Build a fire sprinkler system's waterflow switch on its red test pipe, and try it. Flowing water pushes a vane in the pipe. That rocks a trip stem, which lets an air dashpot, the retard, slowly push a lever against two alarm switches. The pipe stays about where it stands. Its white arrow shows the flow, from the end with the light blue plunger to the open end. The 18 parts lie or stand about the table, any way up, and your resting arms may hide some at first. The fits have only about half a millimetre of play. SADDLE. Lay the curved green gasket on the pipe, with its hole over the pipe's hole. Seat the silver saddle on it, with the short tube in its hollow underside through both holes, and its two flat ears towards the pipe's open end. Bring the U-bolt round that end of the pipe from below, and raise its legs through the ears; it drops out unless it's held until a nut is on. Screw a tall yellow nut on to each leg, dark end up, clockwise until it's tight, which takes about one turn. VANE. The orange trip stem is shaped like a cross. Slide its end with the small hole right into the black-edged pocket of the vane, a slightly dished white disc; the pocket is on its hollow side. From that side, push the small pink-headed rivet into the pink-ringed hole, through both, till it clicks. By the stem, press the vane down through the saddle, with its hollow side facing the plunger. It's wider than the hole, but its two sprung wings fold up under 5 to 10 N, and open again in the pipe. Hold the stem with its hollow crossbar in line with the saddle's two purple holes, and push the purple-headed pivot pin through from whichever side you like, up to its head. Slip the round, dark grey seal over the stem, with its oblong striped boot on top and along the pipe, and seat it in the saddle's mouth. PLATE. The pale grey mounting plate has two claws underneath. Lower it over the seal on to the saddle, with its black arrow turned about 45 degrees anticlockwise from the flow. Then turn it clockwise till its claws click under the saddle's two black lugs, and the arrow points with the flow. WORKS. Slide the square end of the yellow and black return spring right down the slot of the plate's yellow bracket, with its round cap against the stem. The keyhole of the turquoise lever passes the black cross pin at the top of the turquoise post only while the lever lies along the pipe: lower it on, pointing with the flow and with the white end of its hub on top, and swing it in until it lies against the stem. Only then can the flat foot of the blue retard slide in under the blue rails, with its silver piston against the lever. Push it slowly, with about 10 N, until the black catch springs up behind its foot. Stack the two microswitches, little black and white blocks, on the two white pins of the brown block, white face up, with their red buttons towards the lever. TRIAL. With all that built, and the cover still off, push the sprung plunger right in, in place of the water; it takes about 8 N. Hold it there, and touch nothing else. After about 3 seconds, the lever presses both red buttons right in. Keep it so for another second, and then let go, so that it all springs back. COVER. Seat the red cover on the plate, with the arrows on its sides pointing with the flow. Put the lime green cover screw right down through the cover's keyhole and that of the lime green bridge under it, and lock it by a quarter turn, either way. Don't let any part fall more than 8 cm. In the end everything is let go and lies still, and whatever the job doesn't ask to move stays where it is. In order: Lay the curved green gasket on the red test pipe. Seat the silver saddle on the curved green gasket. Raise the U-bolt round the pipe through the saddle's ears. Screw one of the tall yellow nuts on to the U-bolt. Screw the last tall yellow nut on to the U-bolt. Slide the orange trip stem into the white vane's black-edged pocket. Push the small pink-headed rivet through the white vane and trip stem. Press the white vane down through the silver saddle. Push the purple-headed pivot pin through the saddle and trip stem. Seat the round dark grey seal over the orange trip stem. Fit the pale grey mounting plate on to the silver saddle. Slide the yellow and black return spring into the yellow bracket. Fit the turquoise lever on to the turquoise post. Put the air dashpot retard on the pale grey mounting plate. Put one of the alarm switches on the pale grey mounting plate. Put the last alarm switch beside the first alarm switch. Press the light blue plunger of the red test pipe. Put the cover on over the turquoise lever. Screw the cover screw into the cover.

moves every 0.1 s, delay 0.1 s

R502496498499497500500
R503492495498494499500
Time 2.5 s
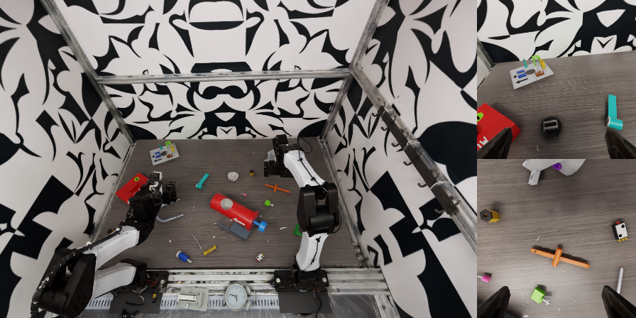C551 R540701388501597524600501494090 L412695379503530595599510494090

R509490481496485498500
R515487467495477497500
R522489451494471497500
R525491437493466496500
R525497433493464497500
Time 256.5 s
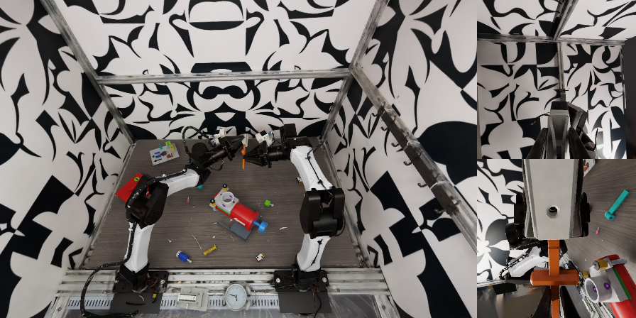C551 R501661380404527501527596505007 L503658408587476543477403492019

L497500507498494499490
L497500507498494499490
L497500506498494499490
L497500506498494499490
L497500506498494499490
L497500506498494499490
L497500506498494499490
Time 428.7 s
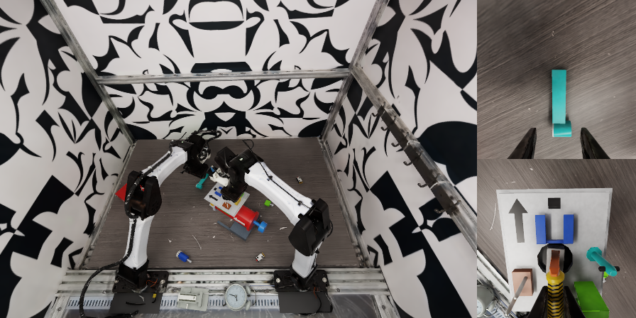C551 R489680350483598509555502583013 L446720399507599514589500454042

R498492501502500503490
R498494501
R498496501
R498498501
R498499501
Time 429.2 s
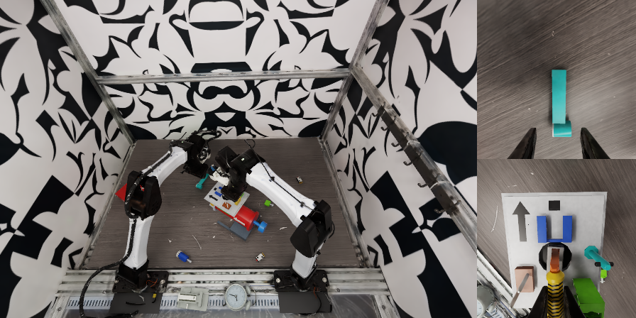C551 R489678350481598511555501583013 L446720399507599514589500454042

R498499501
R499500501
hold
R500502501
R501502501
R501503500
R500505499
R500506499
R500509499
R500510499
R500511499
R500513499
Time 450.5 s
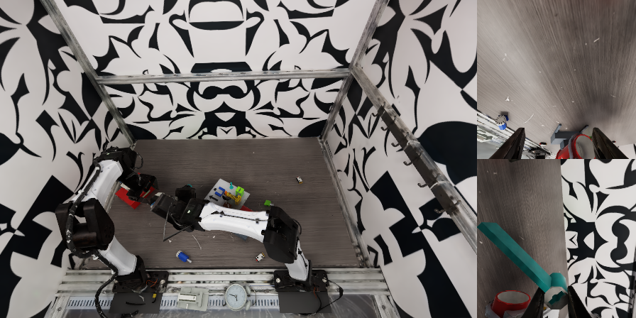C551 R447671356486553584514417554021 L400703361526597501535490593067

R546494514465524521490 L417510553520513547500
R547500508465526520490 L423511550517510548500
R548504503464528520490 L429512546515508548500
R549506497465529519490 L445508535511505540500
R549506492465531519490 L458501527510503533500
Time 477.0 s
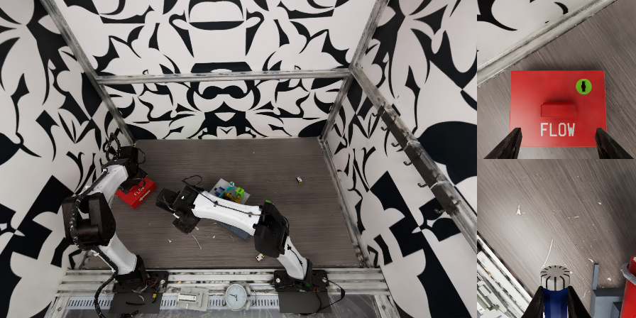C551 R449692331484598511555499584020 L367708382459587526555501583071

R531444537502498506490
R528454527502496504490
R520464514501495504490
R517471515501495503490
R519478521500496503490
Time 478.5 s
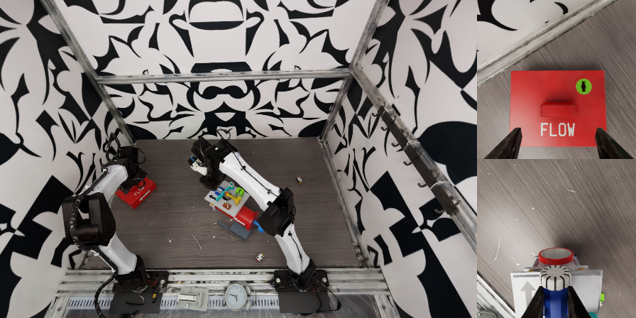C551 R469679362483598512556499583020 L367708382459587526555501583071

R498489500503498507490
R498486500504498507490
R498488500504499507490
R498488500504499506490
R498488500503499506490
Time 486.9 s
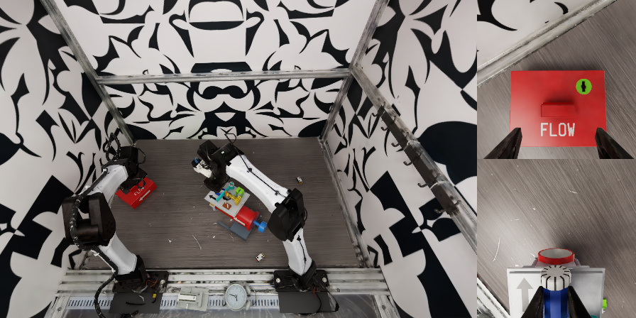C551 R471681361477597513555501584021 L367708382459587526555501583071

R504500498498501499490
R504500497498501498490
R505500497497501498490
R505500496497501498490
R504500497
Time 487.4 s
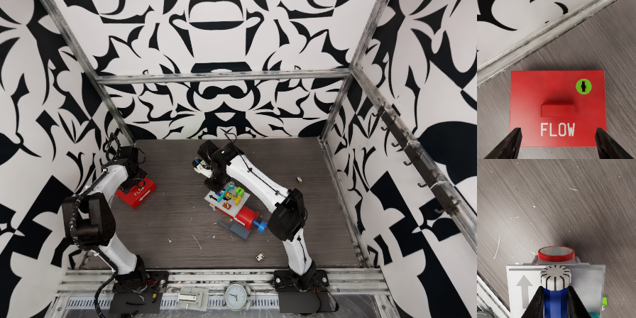C551 R472681361478597512555502584021 L367708382459587526555501583071

R504500498
R504500497
R505500497
R505500497
R506500496
R507500496
R507500495
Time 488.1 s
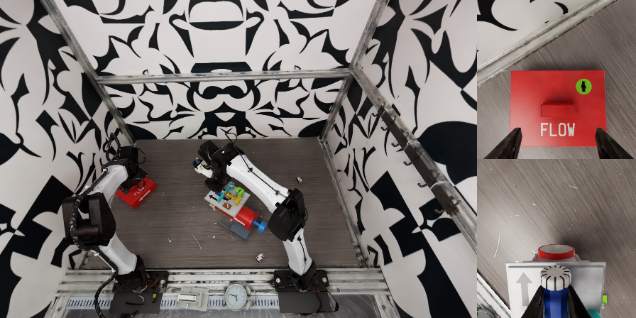C551 R473681360479597512555502584021 L367708382459587526555501583071

R507500496
R507500495
R507500495
R508500495
R508500495
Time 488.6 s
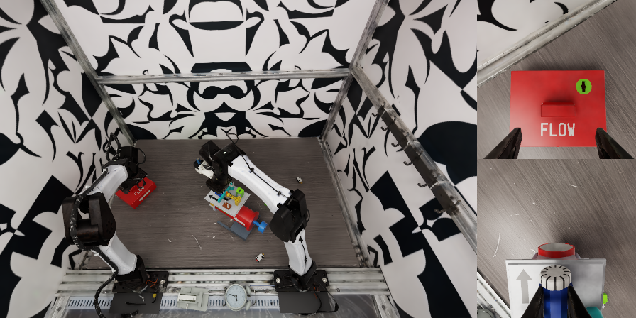C551 R474681360479597512555502583021 L367708382459587526555501583071

R508500495
R508500495
R508500494498500498490
R508500494498500498490
R508500495498500498490
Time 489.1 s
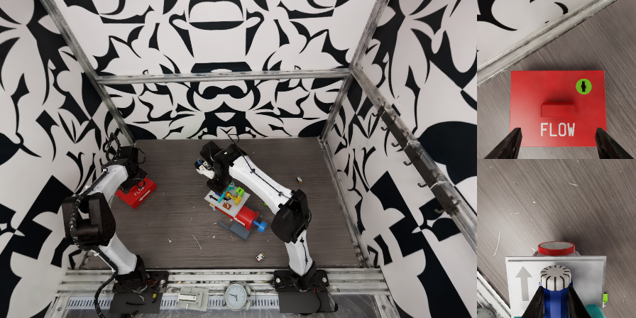C551 R474681359478597512555502583021 L367708382459587526555501583071

R508500495498500498490
R508500495498501498490
R508500495498501498490
R507500495498501498490
R506500495
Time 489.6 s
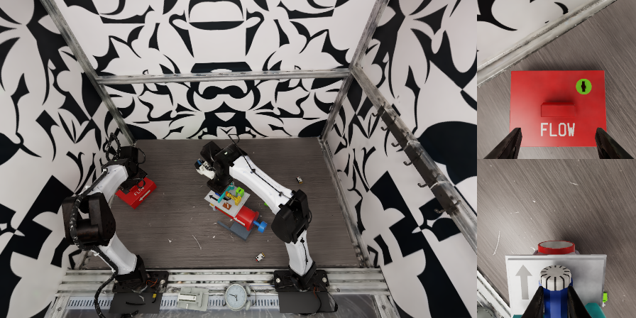C551 R475681359479597512555502584021 L367708382459587526555501583071

R505500496
R504500497
R503500497
R503500497
R503500497
R503500497
R503500497
R503500497
R503500497
R503500497
R503500497
R503500497
R503500497
R501500497
R500500497
R499500498
R498500498
R498500498498500499514
R498499498498500499510
R498500499499500499509
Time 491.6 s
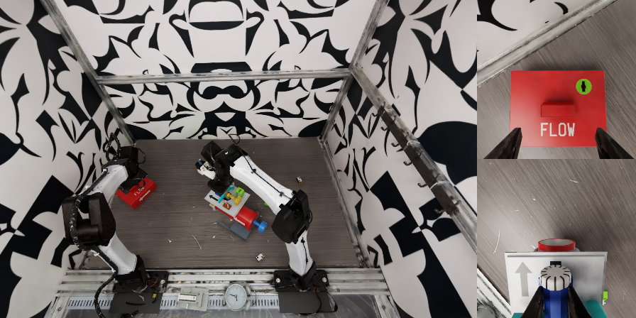C551 R477681357481598509555503583026 L367708382459587526555501583071

R489497509503500503500
R488499509503500503500
R488499509503500503500
R488494509503500503500
R488489510503500504500
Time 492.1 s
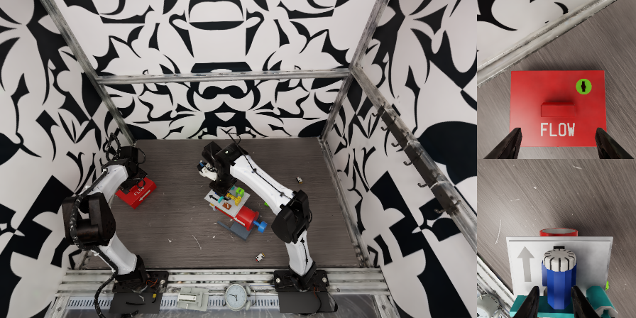C551 R478680356484598507555503583031 L367708382459587526555501583071

R490476510504500504500
R491464511505500505500
R487462521508501508500
R486468528510502509500
R500484533507504506500
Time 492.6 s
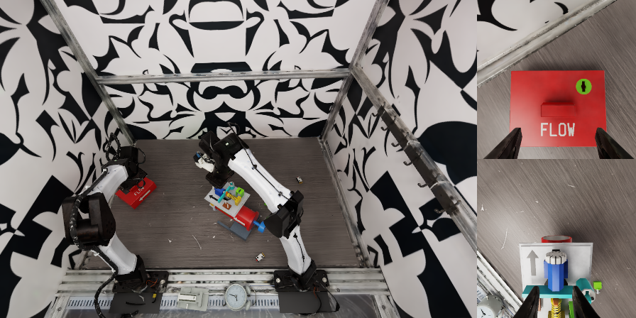C551 R475669360478597512556502583031 L367708382459587526555501583071

R512495537504505503500
R517500534503505501500
R522504532501505500500
R526508526499504498500
R530510526498504497500
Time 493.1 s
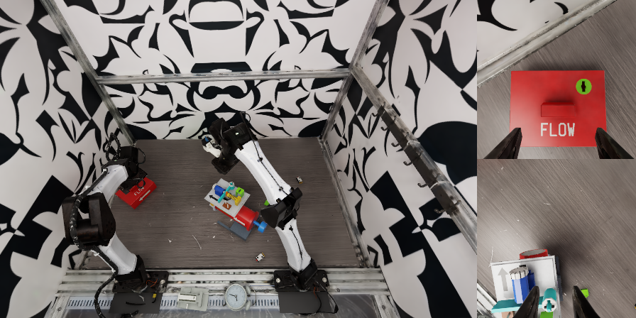C551 R480666374475595520564500577031 L367708382459587526555501583071

R522509518498502498500
R523511513497502497505
R526514511495502497505
R532518512494503496500
R526515508494502497500
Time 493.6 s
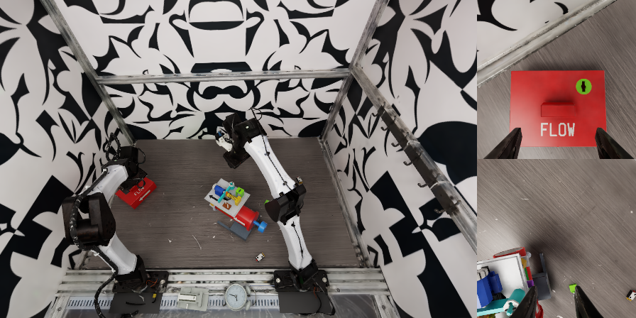C551 R492670383480596520571500571035 L367708382459587526555501583071

R527515510495502498500
R526514511496502499500
R526517512496502499500
R528514517499503501505
R529512522502503502505
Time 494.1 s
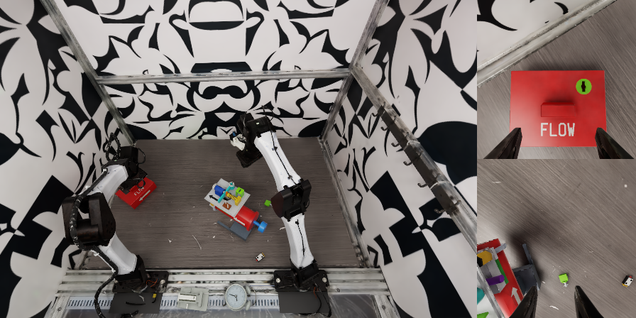C551 R505677387487598513577502564036 L367708382459587526555501583071

R528510527505503503500
R515499527509501505500
R514497530512501506500
R517499531512501506500
R523503532512502506500
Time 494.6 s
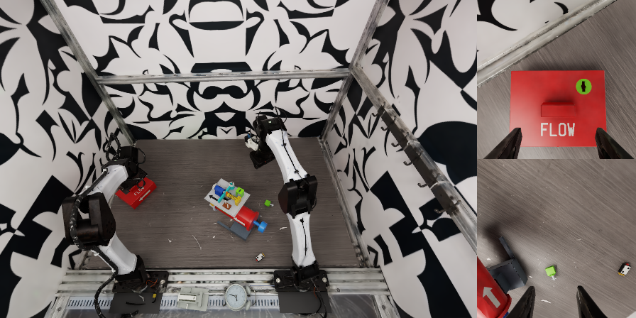C551 R519686390491599506582504557039 L367708382459587526555501583071

R517496531513501505500
R519495530515502505500
R519495530515502505500
R525501529514502504500
R518495529515501504500
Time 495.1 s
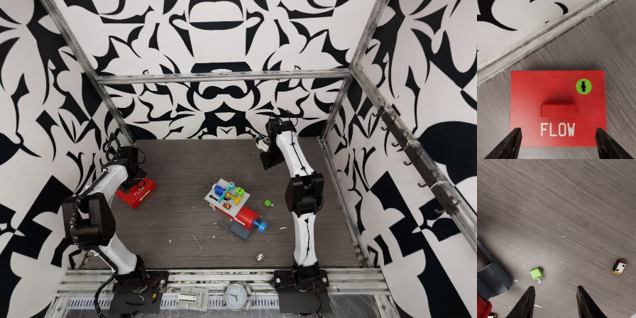C551 R531692394491599505586505550039 L367708382459587526555501583071

R522496528515502504505
R523496526515502504505
R529499526515502503500
R521495525515501503500
R523497525515501502500
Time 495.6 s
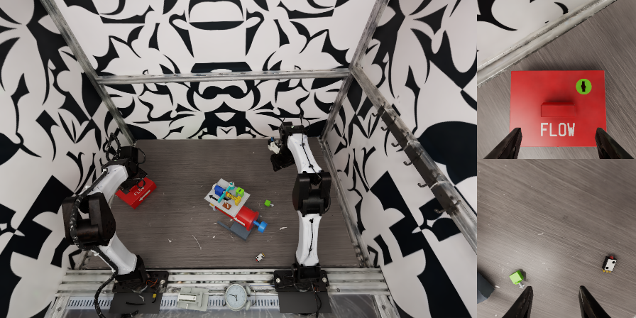C551 R544699396492599506590505543044 L367708382459587526555501583071

R524498523516501502500
R530502522515502502500
R522496522515501502500
R525497523516502501500
R524500521516501501500
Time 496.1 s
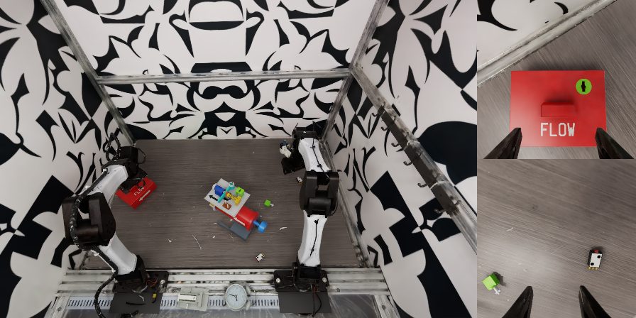C551 R556706396492599507593505536044 L367708382459587526555501583071

R528505518515502501500
R522499520515501501500
R521497522516501500500
R516496522516499500500
R514497520515499500500
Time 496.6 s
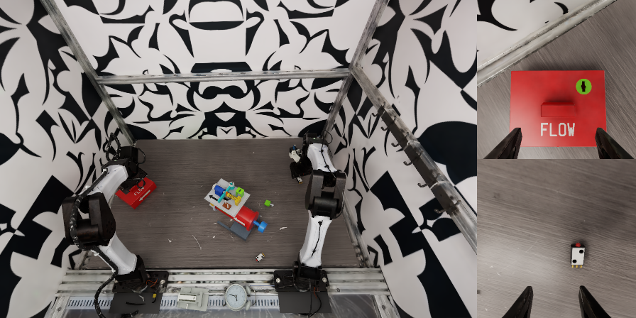C551 R566713394492599508595505529044 L367708382459587526555501583071

R513496519515499500500
R512493521515499499500
R510490521515499499500
R506487522515498499500
R505488522514498499500
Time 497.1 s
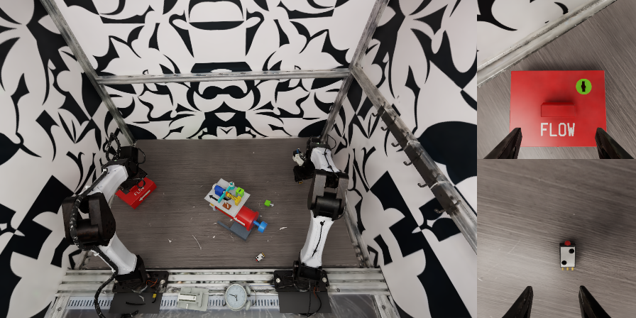C551 R570718393493599509596505527044 L367708382459587526555501583071

R504489521514497499500
R505490521513498499500
R505493519513498500500
R504491520513498500500
R503490520513497500500
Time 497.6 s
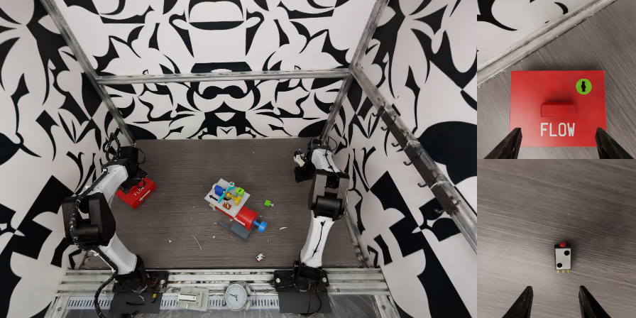C551 R572720393493599510596504526044 L367708382459587526555501583071

R501487521513497499500
R501486521513497499500
R501487520512497499500
R500486520512497499500
R500486519511498500500
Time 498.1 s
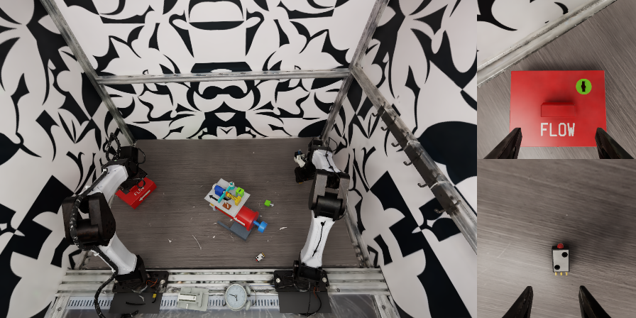C551 R572720394493599512596504527044 L367708382459587526555501583071

R501488516510498500500
R501492512507499500500
R501498507504499499500
R501501503
R501502500
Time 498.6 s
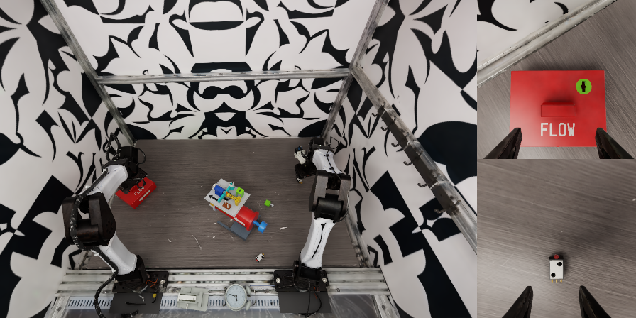C551 R572717398493597522596501529044 L367708382459587526555501583071

hold
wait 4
R499506501
R498512502
R497518504
R497522505
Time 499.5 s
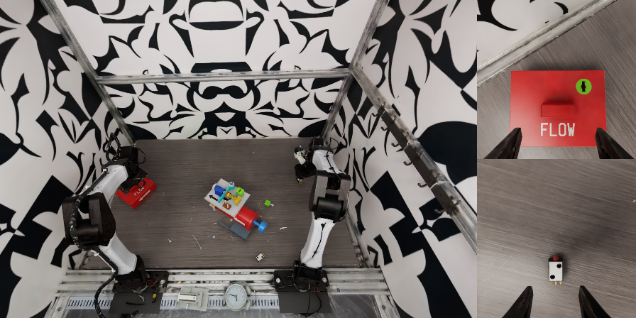C551 R572718399493597522596500529044 L367708382459587526555501583071

R498522505
R499524504
R498526503
R498527502497500501500
R498524501497500501500
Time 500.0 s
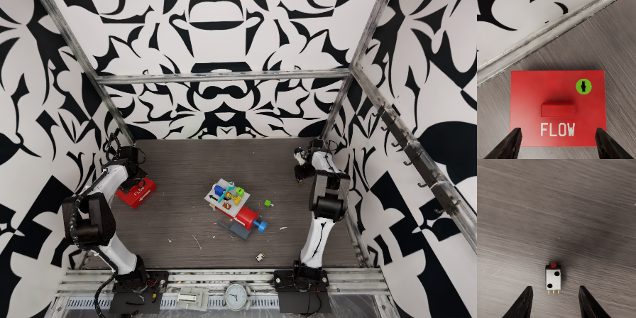C551 R572720400493597524596499529044 L367708382459587526555501583071

R497523501497500501500
R497523502497501501500
R497524501497501501500
R497523500496500501500
R497520499496500501500
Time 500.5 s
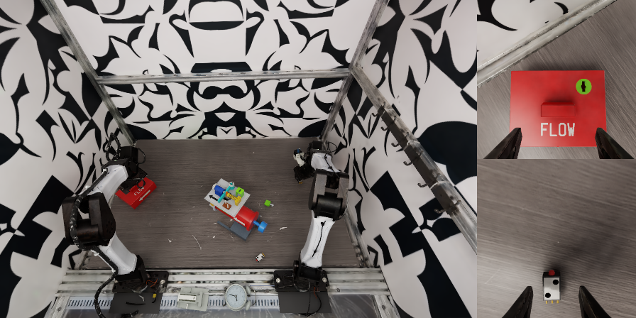C551 R572723401493597525596499529044 L367708382459587526555501583071

R497517500496500501500
R497515500497501501500
R497515500497501501500
R497515500
R497513500497500501460
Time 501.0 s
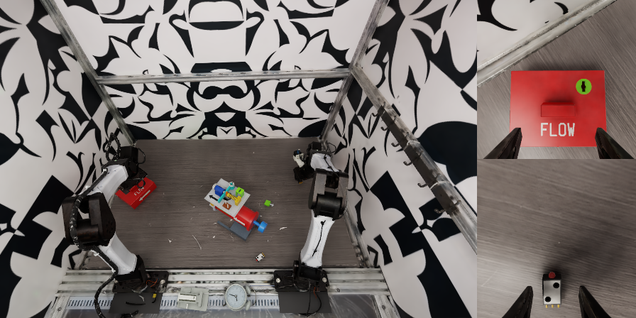C551 R572726400493597523596500529044 L367708382459587526555501583071

R497507501499500500460
R499501502500501500478
R499500502500501500482
R501500501500501500482
R501500501500500500482
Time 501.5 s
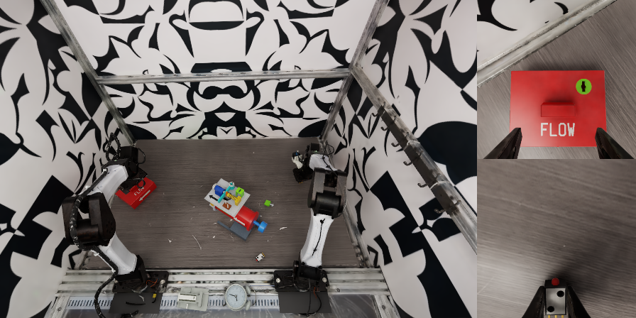C551 R571728400492597521596501529019 L367708382459587526555501583071

hold
hold
hold
hold
hold
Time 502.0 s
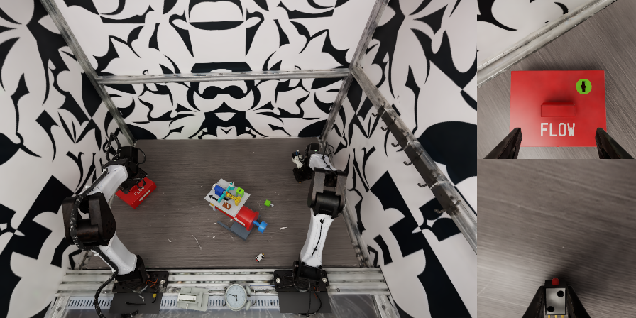C551 R572728401492597522596501529020 L367708382459587526555501583071

R500494499
R500487499
R498471497
R496456495
R486441489
R477428482
R467420475502497499490
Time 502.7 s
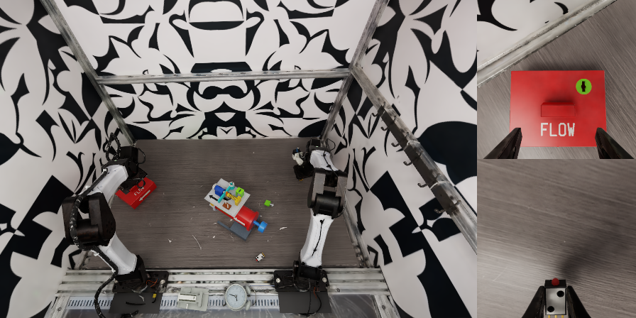C551 R570721400492598519596502529020 L367708382459587526555501583071

R475436480503497499490
R475443475501496499490
R471450469500494500490
R462447463499491500490
R455440461501489500490
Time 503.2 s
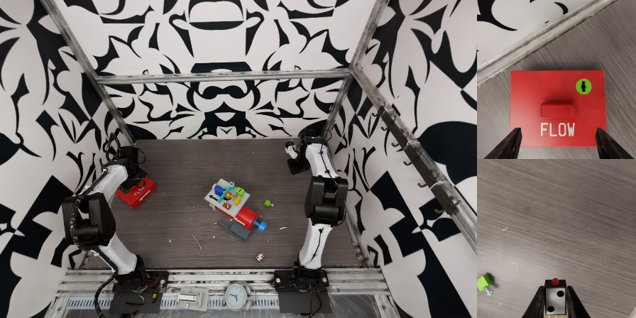C551 R558701393490598519593502537020 L367708382459587526555501583071

R451438460502488500490
R458447462502489500490
R465457463501491500490
R470464465500492500490
R481473474500495500490
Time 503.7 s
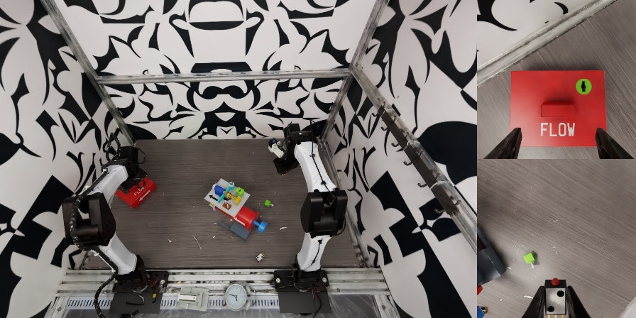C551 R539684382487598518585502552020 L367708382459587526555501583071

R480472475501495500490
R478470473502495500490
R472466470503493500490
R478469474504494500490
R480470474504495500490
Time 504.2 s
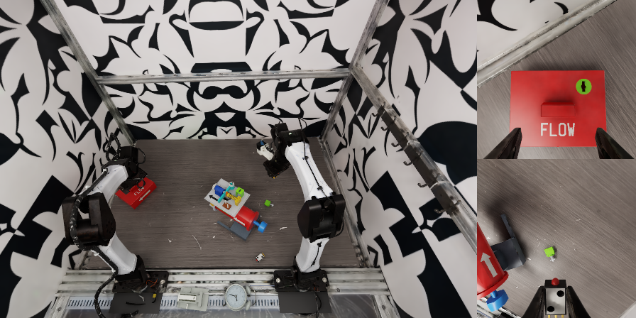C551 R528678375485598514579503561020 L367708382459587526555501583071

R479472473503495500490
R474471470503493500490
R479474475503495500490
R480475474503495500490
R480475473503495500490
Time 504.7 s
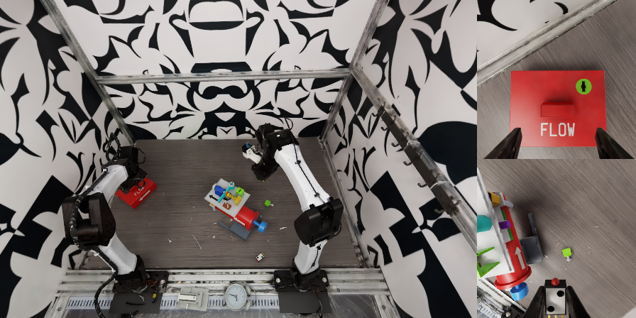C551 R516672368484598513572503570020 L367708382459587526555501583071

R475474470503494501490
R481477475502495501490
R482480475502495501490
R480482474502495500490
R473483470502494500490
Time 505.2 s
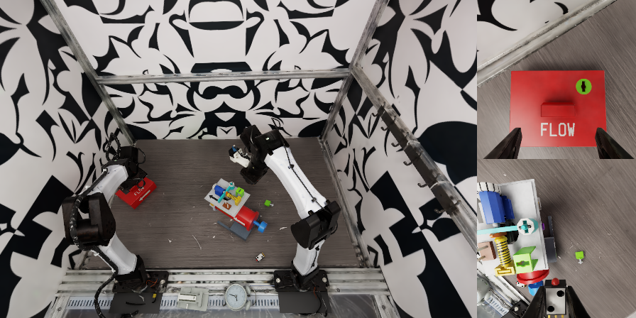C551 R505667360482598512565503576020 L367708382459587526555501583071

R479485476502495500490
R480490478501497500490
R479496479500497500490
R474499477500496500490
R478499481500497500490
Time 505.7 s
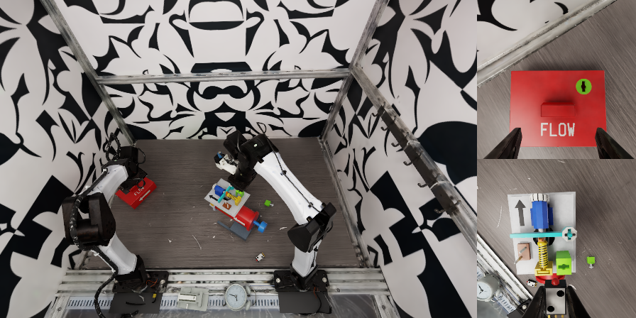C551 R493664351480597511557502582020 L367708382459587526555501583071

R484503487
R489506492
R490508493502503501490
R490508492502502501490
R491504494503502502490
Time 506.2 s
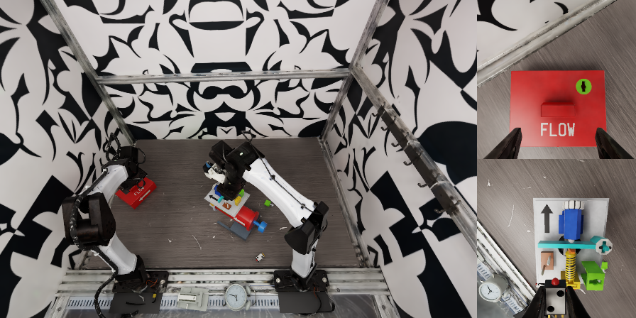C551 R486668345482598508554503584019 L367708382459587526555501583071

R494500496504502502490
R498500498504502502490
R500500498503502502490
R502501499503502502490
R502500498504501503490
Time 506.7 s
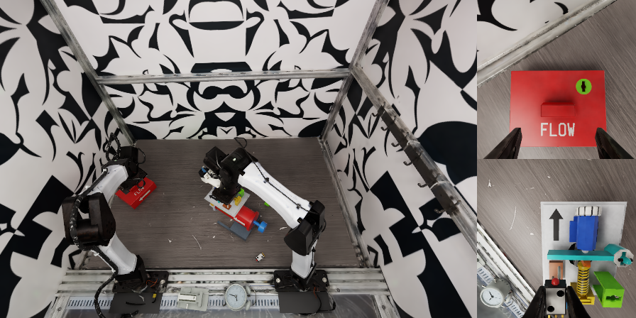C551 R483672344482598507555504584019 L367708382459587526555501583071

R503497498504501503490
R503492498504501503490
R503488499505501504490
R504488498504501503490
R504488498504501503490
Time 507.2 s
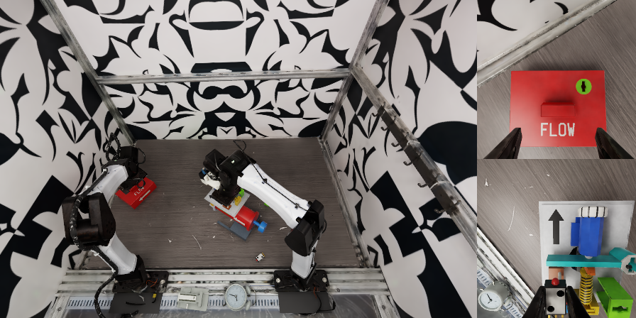C551 R482675344482598507555504583019 L367708382459587526555501583071

R505488497504501503490
R504490497503500502490
R503494498
hold
R500503501
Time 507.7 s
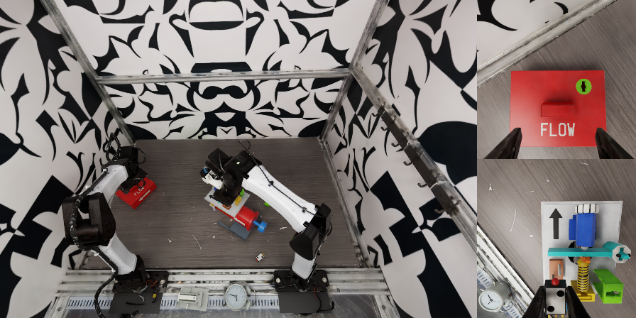C551 R483671343479597511555502583019 L367708382459587526555501583071

R500503501
R499503500
R500503500
R500503500
R499503500
R500503500
R500502500
R500502500
R499504501
R499506501
R499507500
R499506501
R498504502
R497502502
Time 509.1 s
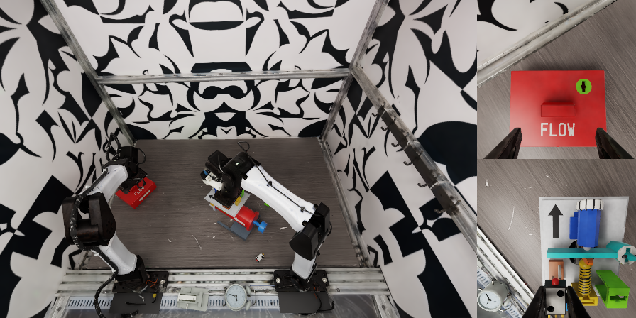C551 R484674343481598510555502583020 L367708382459587526555501583071

R498501501
R498501501
hold
R498499501
R499499501
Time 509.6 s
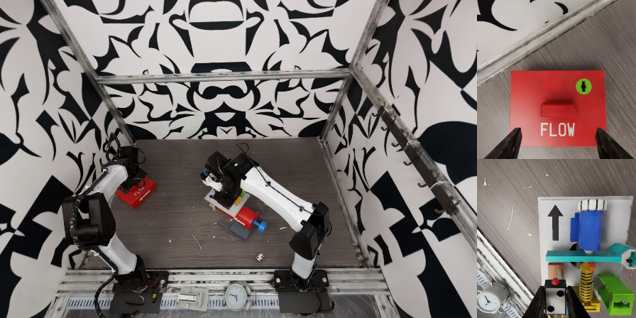C551 R483675343481598510555502583020 L367708382459587526555501583071

R499500500
hold
R499496500
R499495500
R499495500
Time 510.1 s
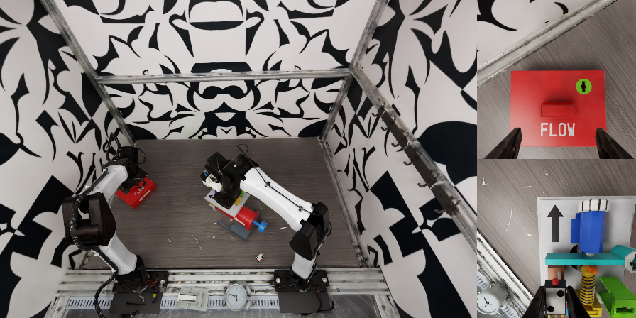C551 R483676343482598510555502583020 L367708382459587526555501583071

R500495500
R500495500
R500495500
R500495500
R500496500
R500497500
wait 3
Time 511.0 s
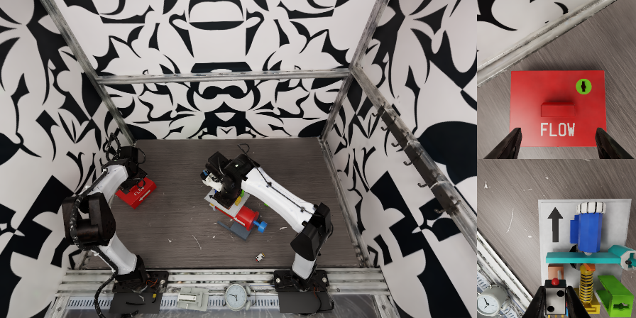C551 R483675343480597511555502583020 L367708382459587526555501583071

R500501500
R500502500
R501502500
R501503499
R501504499
R501505499
R500504500
R500504500
R500504500
R501505499
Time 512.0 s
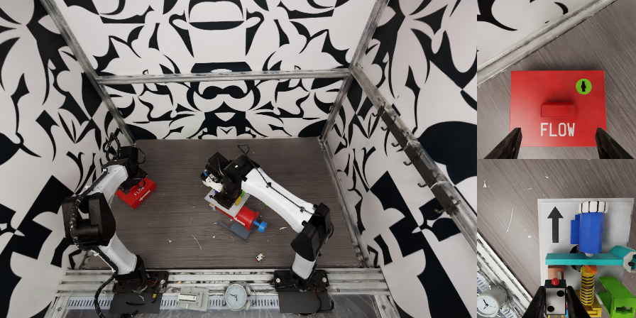C551 R483676343480597511555502583020 L367708382459587526555501583071

R500503500
hold
hold
hold
R500503500
R500505500
